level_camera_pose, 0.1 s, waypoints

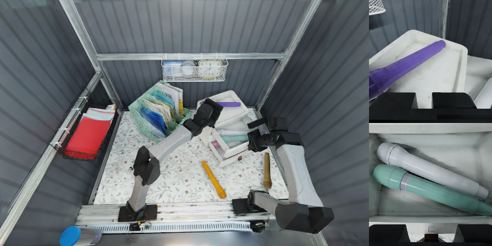R 347 684 366, -25 83 50, 91 1 43, 17. L 171 645 531, 65 34 68, 72 1 -70, 0. Camera 899, -1 79 62, 100 1 0
R587671341475583550591501543017 L543661383565534568572501430000

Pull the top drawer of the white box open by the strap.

R587670341475582552590500543000 L542669382563541566572500431000
